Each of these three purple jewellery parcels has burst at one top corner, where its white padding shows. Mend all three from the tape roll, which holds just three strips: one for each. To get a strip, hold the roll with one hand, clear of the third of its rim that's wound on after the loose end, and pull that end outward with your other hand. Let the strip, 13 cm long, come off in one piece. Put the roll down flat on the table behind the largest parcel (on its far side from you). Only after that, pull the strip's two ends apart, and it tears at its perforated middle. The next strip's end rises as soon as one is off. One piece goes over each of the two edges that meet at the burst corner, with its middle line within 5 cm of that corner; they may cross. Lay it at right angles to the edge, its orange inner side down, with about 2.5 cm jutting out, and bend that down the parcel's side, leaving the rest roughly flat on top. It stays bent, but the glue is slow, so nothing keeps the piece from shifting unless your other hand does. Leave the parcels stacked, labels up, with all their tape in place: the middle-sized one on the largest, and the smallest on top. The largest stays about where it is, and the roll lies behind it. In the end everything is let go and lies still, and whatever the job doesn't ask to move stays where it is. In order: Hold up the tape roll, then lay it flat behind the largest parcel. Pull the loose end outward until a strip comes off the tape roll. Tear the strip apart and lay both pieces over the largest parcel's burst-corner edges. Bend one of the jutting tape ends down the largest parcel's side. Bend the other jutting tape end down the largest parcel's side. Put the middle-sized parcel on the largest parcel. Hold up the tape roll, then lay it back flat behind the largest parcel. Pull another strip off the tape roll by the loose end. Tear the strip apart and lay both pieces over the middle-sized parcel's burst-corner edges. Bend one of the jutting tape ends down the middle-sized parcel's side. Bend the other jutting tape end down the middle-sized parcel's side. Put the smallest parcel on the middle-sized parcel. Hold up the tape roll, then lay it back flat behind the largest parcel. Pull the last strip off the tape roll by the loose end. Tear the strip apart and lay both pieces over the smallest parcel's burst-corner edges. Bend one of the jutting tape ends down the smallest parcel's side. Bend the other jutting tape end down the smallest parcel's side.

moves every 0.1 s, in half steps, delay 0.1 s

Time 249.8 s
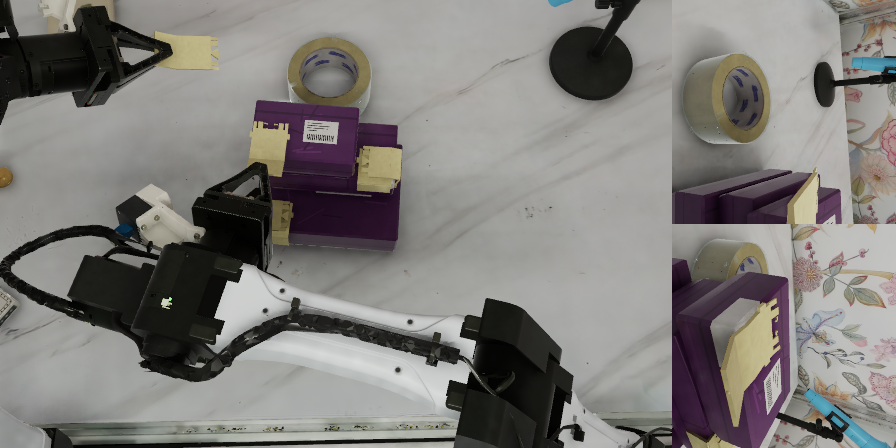C569 R484660326523539589506408538028 L457657363579544543552415492002

R524470502479498538493 L533512535491486504499
R525458504473496547495 L548510497488496497500
R520460507477498542500 L539508481488500494499
R517474510471496541500 L532506469488504491499
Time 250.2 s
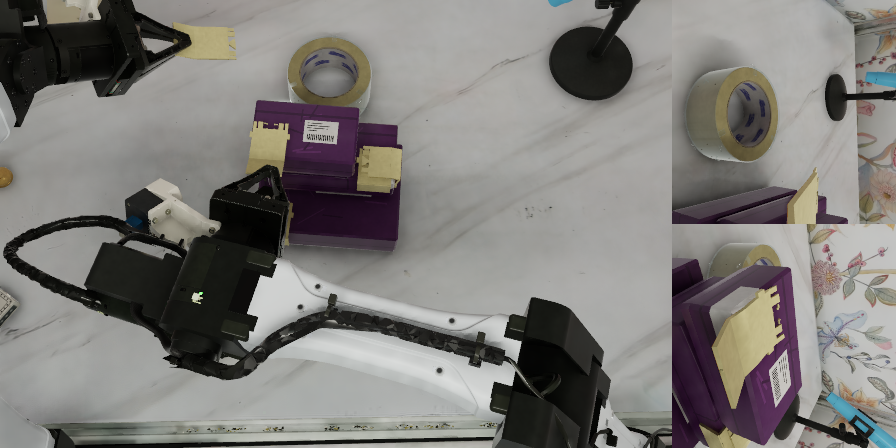C569 R487657326518547586517412545021 L462660366576548543555416497002

R513492508464492539500 L528494464494506489499
R515502506458488541493 L529488456496510488499
R516492508456486545493 L534484452498514487499
R509484506457484549493 L535482454499516486499
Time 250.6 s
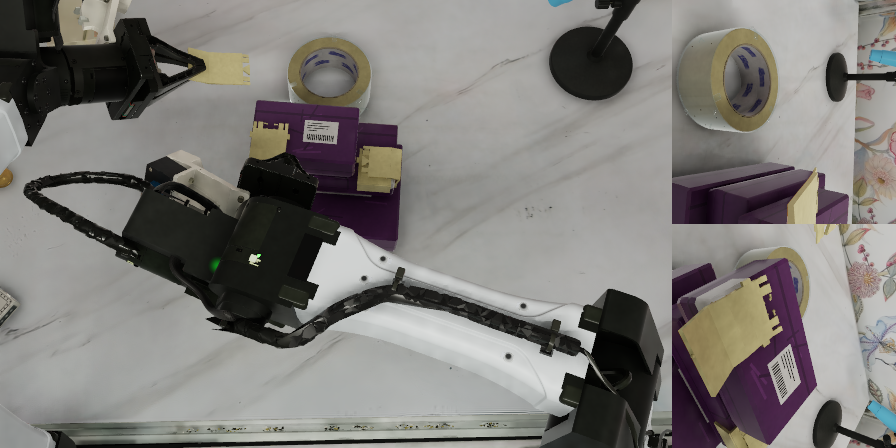C569 R491656328509562578530423557016 L466662360578549539553415500002

R501482502457480549500 L534484455498516487499
R495486496460476550500 L531486455498516487499
R491488494460474550500 L529486456498516487500
R485484496462470550500 L527488453496516485500
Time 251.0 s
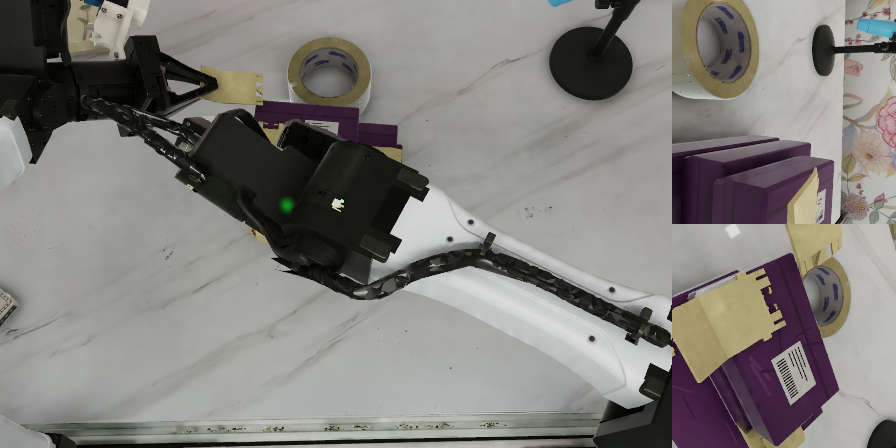C569 R495655330491577563542446572011 L470661352583546533549413498002

R480476500466470555500 L527488453496516485500
R475476506470468557489 L527492455498516487499
R472474509474466559489 L526494458499516486500
R464474512482470553500 L521494472502512489499
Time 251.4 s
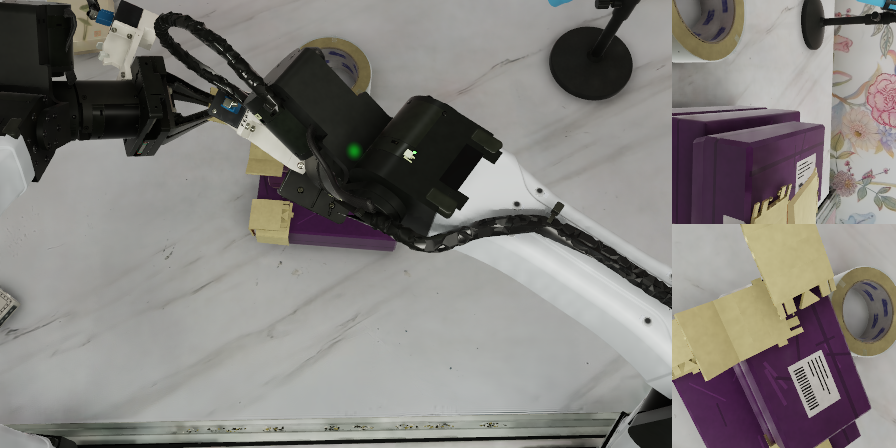C569 R497655333474582550546465582001 L472661347586543527546411498002

R461474511489472546500 L517494483503510490499
R460472507496476538500 L512490493504508492499
R465476506499480533500 L511490494505506494499
R472480509500482530500 L511492494504506495500
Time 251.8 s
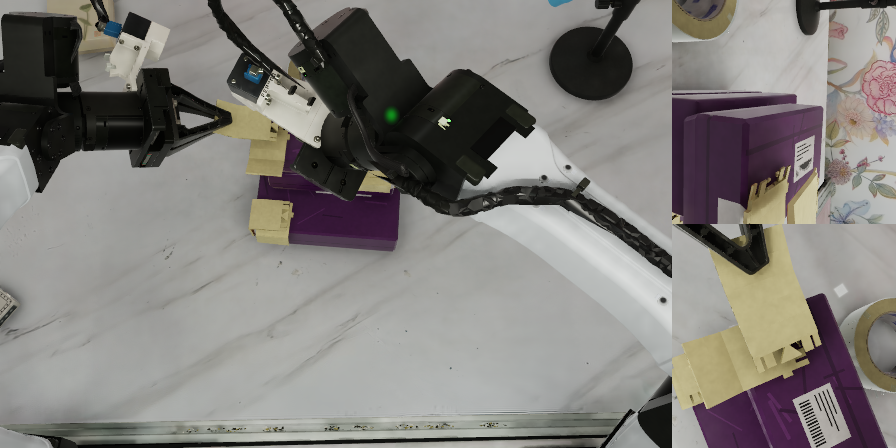C569 R494655336458581542545479587000 L474662344587542525544410498002

R477480509502484526500 L511494494504506495499
R480478513502486523500 L509490496504506495500
R478480511504488522500 L509490496504506495499
R480482507503488518500 L509490496504506495500
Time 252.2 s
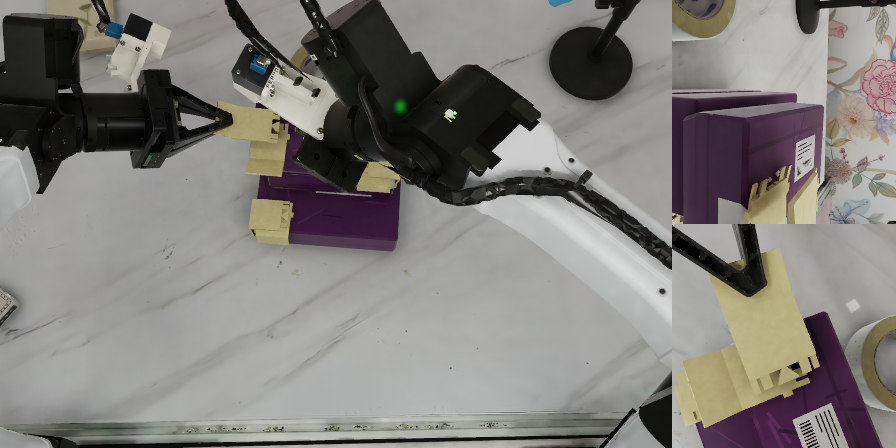C569 R493655338452578540545483588000 L474663344587542525544410497002

R482484503502488516500 L509490496504506495500
R486484501502490513500 L508492497502504496500
R487486502502490513500 L504494499
R487486502502490513500 L502496499
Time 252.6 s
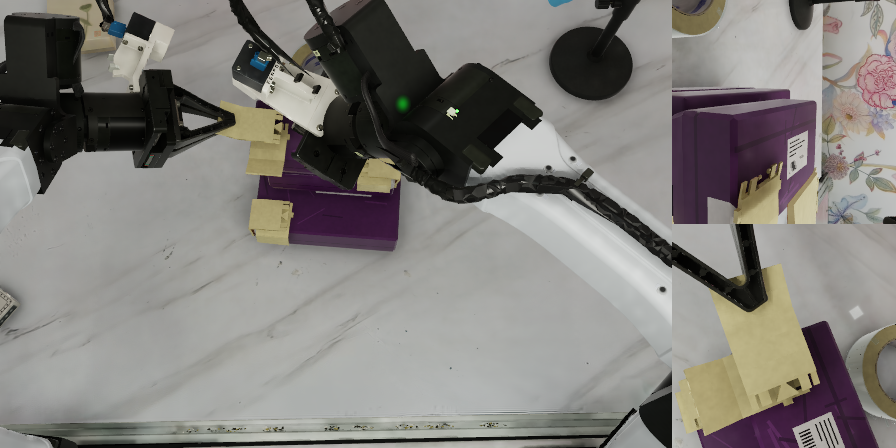C569 R493655338450578539544484588000 L475662343589540523542409496002

R487486502502490513500
R488486501503492510500
R492488499503494508500
R495490496502496506500
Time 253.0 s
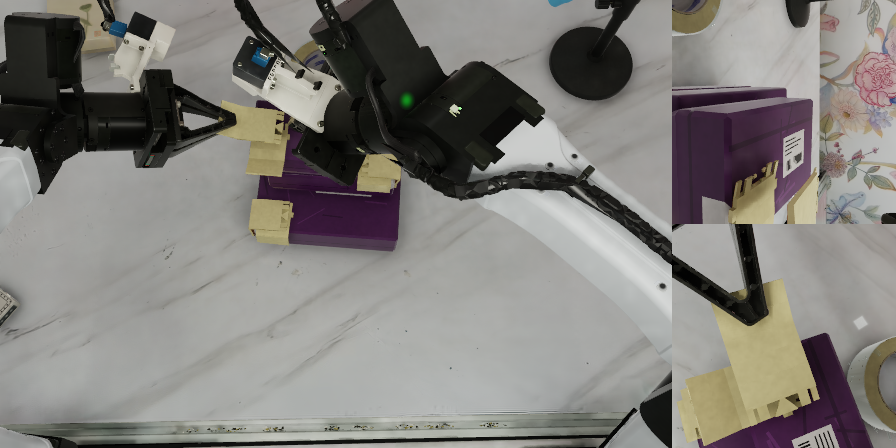C569 R491655339446575538542485589000 L475661343589539523541409495002

R499492496
R502490499
R504488499
R504488499
